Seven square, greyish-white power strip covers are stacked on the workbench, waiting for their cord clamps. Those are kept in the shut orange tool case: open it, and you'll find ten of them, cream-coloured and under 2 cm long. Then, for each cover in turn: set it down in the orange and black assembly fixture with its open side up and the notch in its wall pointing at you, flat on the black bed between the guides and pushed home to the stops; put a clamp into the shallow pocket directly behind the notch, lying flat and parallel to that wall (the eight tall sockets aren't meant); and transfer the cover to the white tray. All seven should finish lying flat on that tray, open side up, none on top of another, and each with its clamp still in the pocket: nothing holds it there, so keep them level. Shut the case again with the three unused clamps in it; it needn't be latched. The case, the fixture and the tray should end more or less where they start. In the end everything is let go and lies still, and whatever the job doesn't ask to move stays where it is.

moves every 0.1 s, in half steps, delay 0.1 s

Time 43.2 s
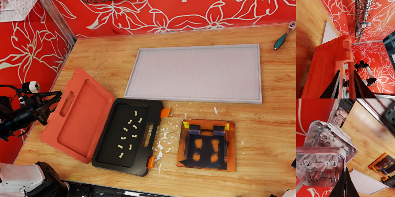C552 R582632314498600499408498460002 L398626359583512554519402494031

R470470471502388500499
R454476472504368497499
R442480477505358497499
R435486480505352497499
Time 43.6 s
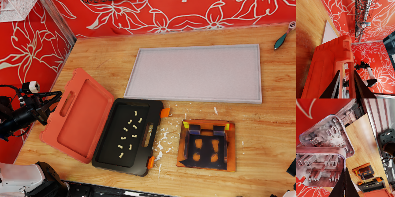C552 R579628311498600498439497421002 L398626359583512554519402494031

R440492494505350497499
R444496503505350497499
R446498517507350495499
R448500525507352495499
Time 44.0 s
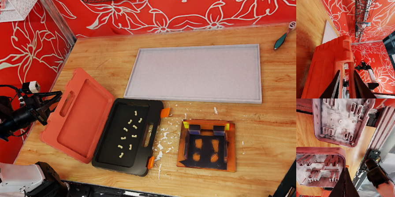C552 R569628309499600498506499400002 L398626359583512554519402494031

R446508527509352494499
R449516529511354496499
R444526527511354496499
R439530530514354497499
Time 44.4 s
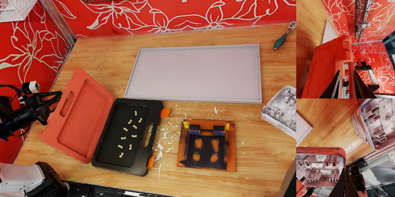C552 R560630312499600497571499430002 L398626359583512554519402494031

R430534536516354497499
R422534540516356499499
R410534542516358499499
R400534542516360501499
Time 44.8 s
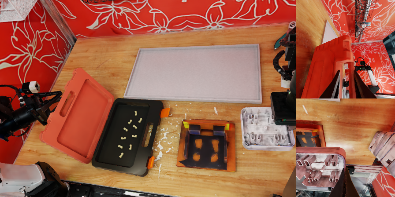C552 R548637315499600497600501496002 L398626359583512554518402494031

R389534538515362503499
R381534536515362505499
R373534527511368506499
R369538520507372507499
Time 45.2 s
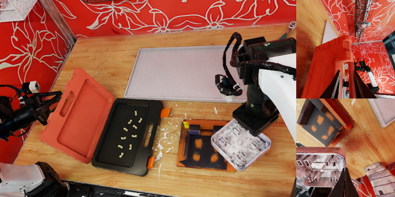C552 R530642319500600499577501564002 L398626359583512554518402494031

R385536515505392507499
R402532509505410507499
R426526508506442509499
R438522506506464509499
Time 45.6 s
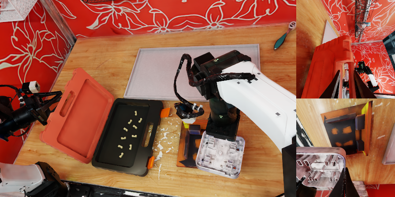C552 R512648320500600498531501595002 L398626359583512554518402494031

R444524505504482509499
R444528503504492507499
R448530496501496506499
R454530493499498506499
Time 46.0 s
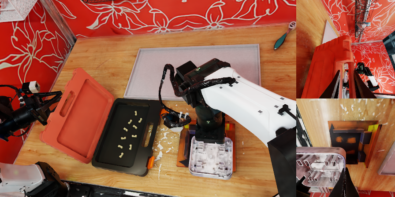C552 R505651321500600499519501598002 L398626359583512554518402494031

R469520496499500506499
R480510500502502508499
R486504501502502508499
R487502498502502508499
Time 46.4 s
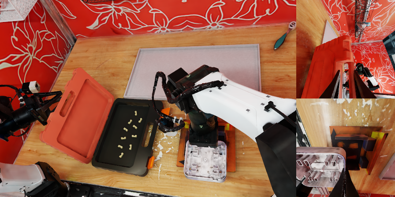C552 R501654320501600499518501598002 L398626359583512554518402494031

R487502496502500508499
R487502496499500506499
R487500498501500506499
R490498500
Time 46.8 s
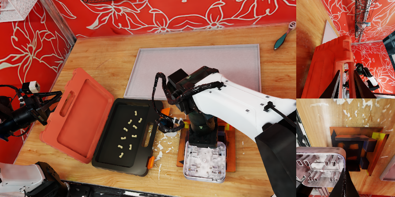C552 R501655320500600498518502598002 L398626359583512554518402494031

R494498501
hold
hold
hold
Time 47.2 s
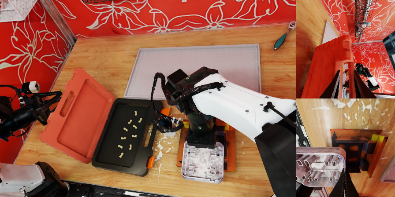C552 R500655320498600499518502598002 L398626359583512554518402494031

hold
hold
hold
hold
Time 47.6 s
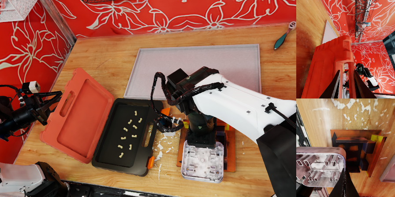C552 R500654320497600499518501598002 L398626359583512554518402494031

hold
R495508505502500502499
R488516511507500505499
R487524509507500505499
R491526508505500503499 L502496500
R493522507 L502486502
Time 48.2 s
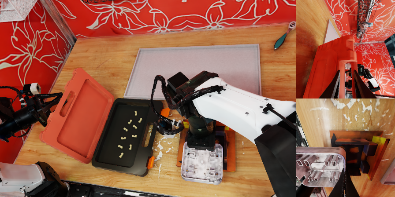C552 R499657320497600500518500598002 L398628359583515554520402497031

R497518507 L502486502
R503516504502500500499 L502486502
R508514500500500498499 L502488502
R516510499499500494499 L502488502
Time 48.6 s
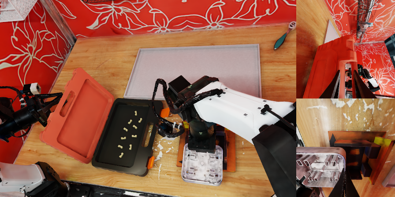C552 R499660320496600501518499598002 L398628359583515554520402497031

R520506500500500490499 L502488502
R519504502500500492499 L502488502
R517504503500500492499 L500488502
R515506503500500492499 L500490500
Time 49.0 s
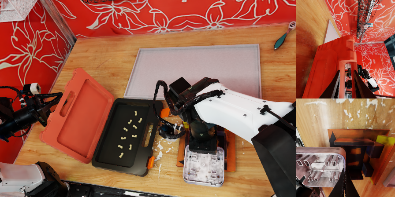C552 R500661319498600501518499598002 L398628359583515554519402497031

R513506504500500492499 L500492500
R511508506500500492499 L500494500
R511512506500500490499 L500494500
R507518507500500492499 L500494500
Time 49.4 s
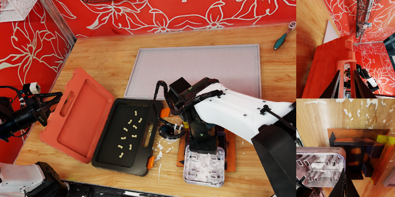C552 R500661319498600501518499598002 L398628359583513554519402496031

R505524507498500492499 L500496502
R502528510499500494499 L500496502
R500528512
R503524524499498494499
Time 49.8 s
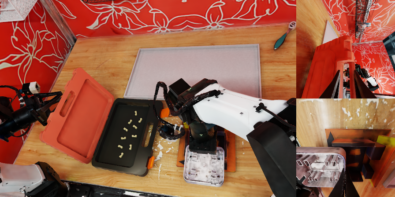C552 R500663320499600501518499598002 L398627359583512554518402494031

R505520534
R510516549
R513508565
R512504573505498497499
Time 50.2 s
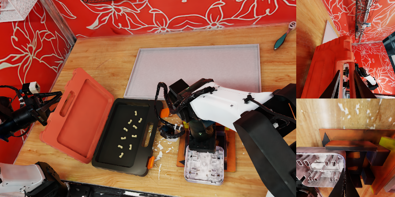C552 R500666323500600499518501598002 L398627359583512554518402495031

R512504573505496495499
R510504561505496495499
R509506553505498497499
R507506535
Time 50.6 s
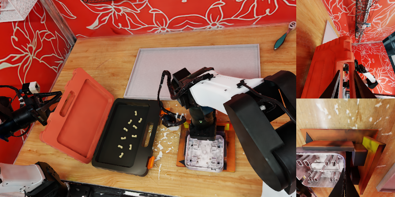C552 R502666331501600500519500598002 L398627359583512554518402495031

R505508524502498498499
R503508514
R502510512498498498499
R504508511
R502508512
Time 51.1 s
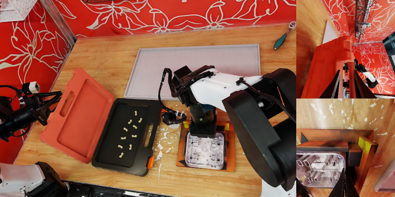C552 R502666333501600501518499598002 L398627359583512554518402495031

R502506512
R502506512
R502506512
R502506510
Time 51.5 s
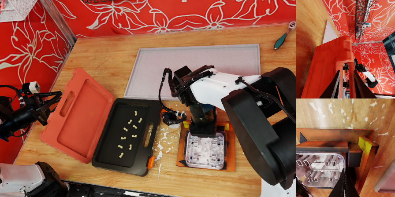C552 R502667333501600500518500598002 L398627359583512554518402495031

R501502506
hold
hold
hold
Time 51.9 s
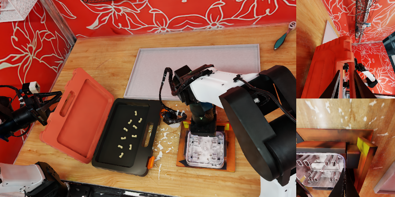C552 R502667334501600500518500598002 L398627359583513554518402495031

R504498507504502497499
R505498513507504495499
R504498509505502497499
R503500505502502498499
R502500502
R502502500500502498499
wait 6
R500504502
R501506504502502500499
R500508502502502500514
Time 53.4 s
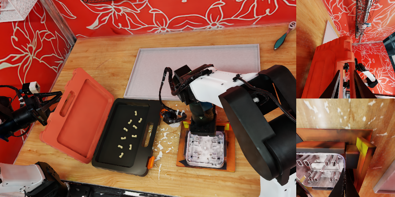C552 R502668334502600500518500598002 L398627359583513554518402495031

R500508498502502500513
R502506489500502498518
R504504479496500499508
R506498476493500497505
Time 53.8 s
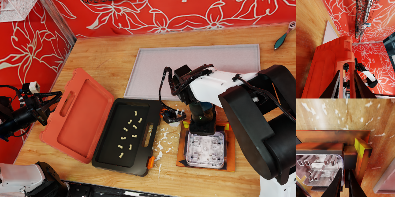C552 R502668335501600500519499598019 L398627359583513554518402495031

R506492480
R506478480
R504466479494500499500
R489440484497502505500
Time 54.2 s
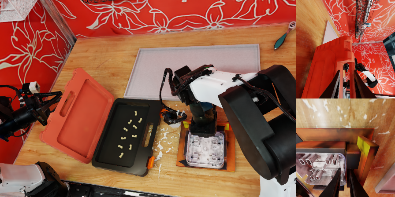C552 R503668333503600499519501598021 L398627359583513554518402495031

R472418493500504510500
R413424505506502521500
R361440509506502531500
R322470509505498536500
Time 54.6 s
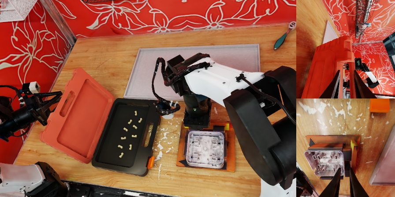C552 R496657337497600503520497598021 L398627359583513554518402495031

R312496509499500537500
R319518511499500537500
R324520517501502538500
R347526518503502534500
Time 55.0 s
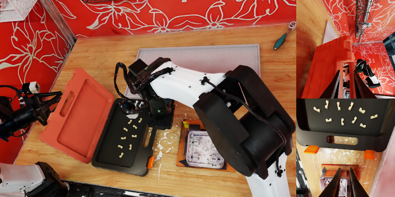C552 R468657338482598505517498599021 L398627359583513554518402495031

R361534517504500532500
R398540510502500522500
R429540502499498516500
R455520501500498512500
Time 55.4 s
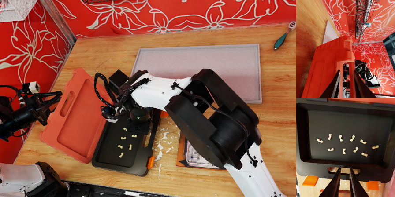C552 R450664340473596506517499599021 L398627359583513554518402495031

R470502502500498512500
R476494501502498510500
R477494498500498508500
R479494498500498508500
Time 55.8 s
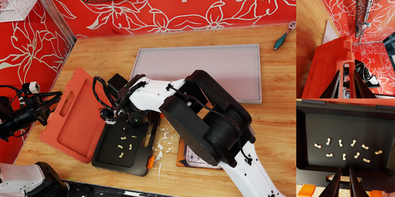C552 R448666341471596506517499598021 L398627359583513554518402495031

R481494498500498508500
R487500494499498506500
R491502496
R497502496
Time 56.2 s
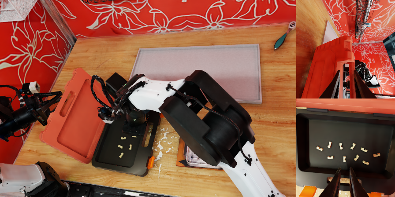C552 R446665341468594506517500599021 L398627359583513554518402495031

R502504498
R504504497
R504504497
R505504497
R505504497
R505504497
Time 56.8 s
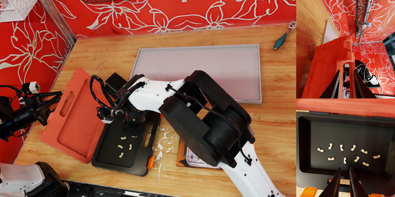C552 R445665341467594506517500599021 L398627359583513554518402495031

hold
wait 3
R487510505
R471520510502504502500
R469528510
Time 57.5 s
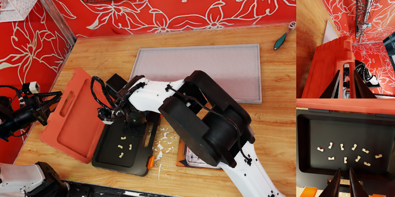C552 R445666340467594505517501599022 L398627359583513554518402495031

R472526512504502501500
R480516514507500503500
R485510515507500503500
R491510514
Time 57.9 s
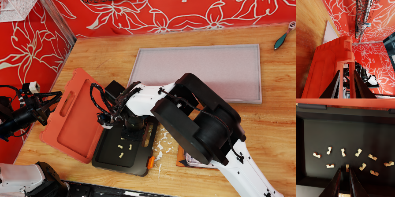C552 R442672340468595504517502599022 L398627359583513554518402495031

R497514507
R501512504
R503510504
R499504506
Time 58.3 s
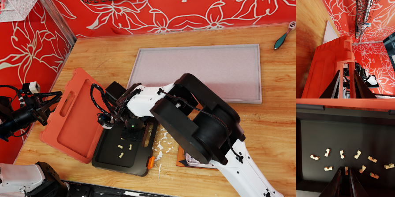C552 R442673340467594505517501599022 L398627359583513554518402495031

R499504506
R501504504
R499504504
R501504504
R501504504
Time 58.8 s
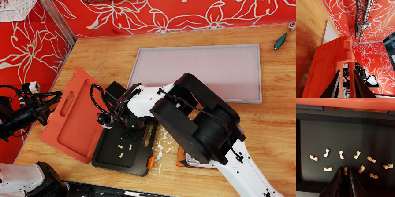C552 R442673341466594506517500599022 L398627359583513554518402495031

hold
R500504502
R500506500
R500506500
R500506500
R502506500
R500506500
R500506500
R502506500
R502506500
R502506500
R502504500497500496487
R502504498497500496487
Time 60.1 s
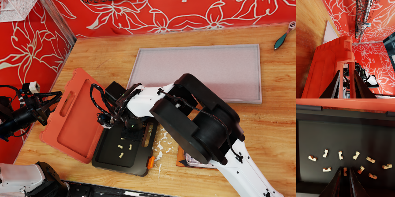C552 R441673341466594507517499599019 L398627359583513554518402495031

R504502499497500496484
R507504496497500496492
R509504494
R513506491495500495500
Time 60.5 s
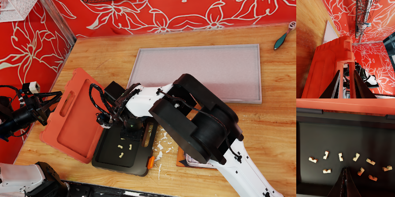C552 R441673341466594506517500599005 L398627359583513554518402495031

R520486488495500493500
R525466483495500493497
R549434472495500495497
R570400462
R602390447500498502497
R616386448508498509496
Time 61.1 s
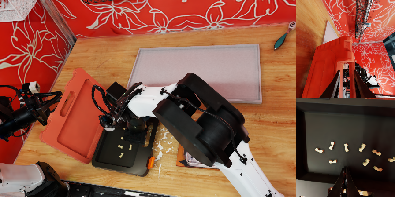C552 R446669337469595504516501599005 L398627359583513554518402495031

R648420432503500505497
R658446422500498502496
R649460418
R643462417499494506496
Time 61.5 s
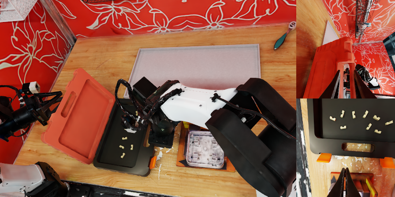C552 R471661326471596505519501598005 L398627359583513554518402495031

R621466429502494510496
R602472437502494510496
R581486445502492510496
R569496448500492508496
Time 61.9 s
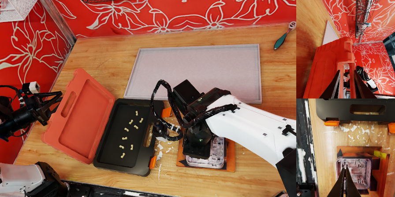C552 R492659317471595506520500598005 L398627359583513554518402495031

R559502456502494508496
R550504464504496509496
R531502473504496509496
R517502480502498508496
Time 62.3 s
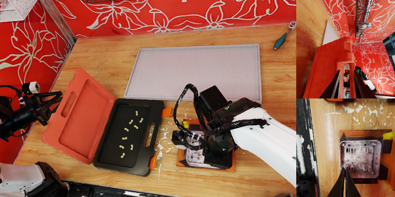C552 R503662311471595506521500598005 L398627359583513554518402495031

R502496487502496508496
R494490491502498510496
R493486495504498509496
R493484497504498509496
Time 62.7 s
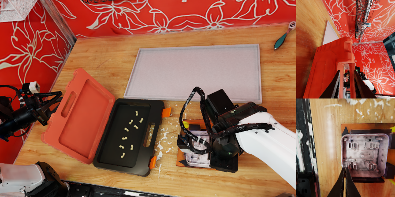C552 R505664309471596505520501598005 L398627359583513554518402495031

R493486495504498509496
R493484495504500509496
R493486495504500507496
R495490497
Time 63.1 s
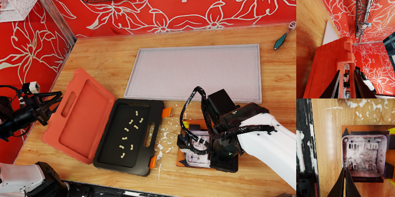C552 R504663309469595507520500598005 L398627359583513554518402495031

R499498496
R501500496
R501502496
R501502496
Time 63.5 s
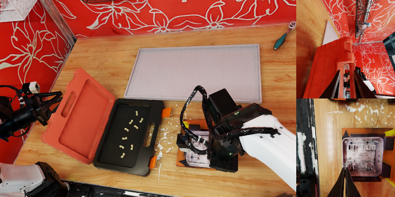C552 R504662309467594508520499598005 L398627359583513554518402495031

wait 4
R500502502
R498504502
R498510502
R498514502
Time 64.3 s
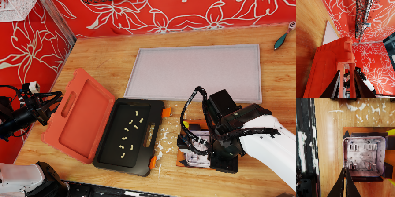C552 R504662309467594507520500598005 L398627359583513554518402495031

R499514506
R498512509
R496508511
R496504511
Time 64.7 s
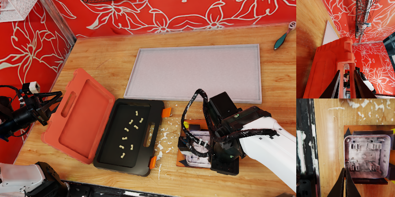C552 R504664308468594506520501598005 L398627359583513554518402495031

R496502511
R498502509
R498502509
R497502507
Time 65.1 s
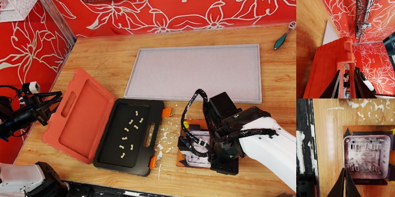C552 R504664308468594506520500598005 L398627359583513554518402495031

R499500506
R499500504
hold
hold
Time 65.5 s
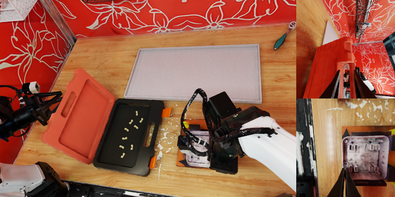C552 R504664309467594507521500598005 L398627359583513554518402495031

hold
hold
hold
hold
R498500502
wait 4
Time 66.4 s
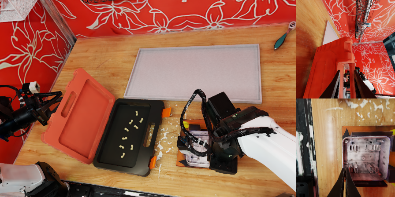C552 R503665309468594507520500598005 L398627359583513554518402495031

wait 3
R498498502500500502514
R498498502500500502508
R500500500500500500505
R500500498
R502496500
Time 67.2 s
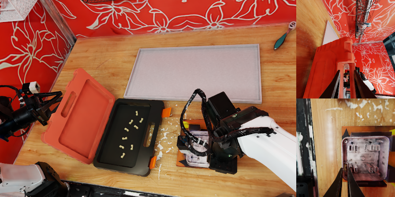C552 R503665309468594507521500598013 L398627359583513554518402495031

R500492502500502500500
R490492500500502500510
R481494498500504500510
R477498488498500500511
